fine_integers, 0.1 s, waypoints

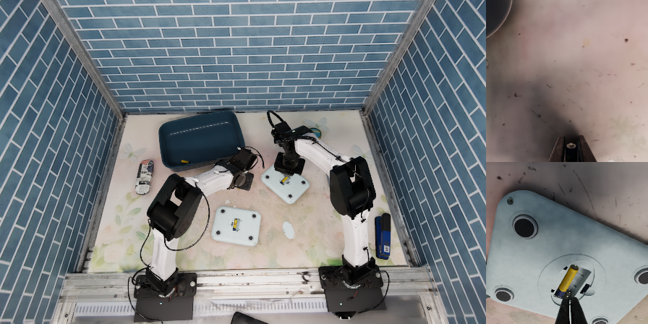R 378 -137 54, 0 0 -100, -38 -92 0, 0. L 378 40 17, 38 -15 -91, -36 -93 0, 9. Camera -112 43 980, 51 -1 -86, -4 -100 -1
37761,-13735,5406,-30782,6146,10,0,37821,4021,1703,29505,-5513,6344,879

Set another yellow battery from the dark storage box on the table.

37739,-13790,5449,-30801,6096,-14,0,37848,4088,1618,29459,-5591,6298,2093
